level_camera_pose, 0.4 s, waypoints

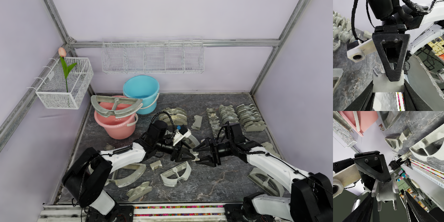R 133 683 315, -97 22 -13, 26 80 -54, 57. L 111 686 324, 95 24 -19, -4 -52 -85, 49. Camera 864, 0 77 64, 100 0 0
R533671329403522487526580446057 L528671331595524481496448415049

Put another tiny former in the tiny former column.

R533671330403524490526582448046 L528671331595524481496448415005
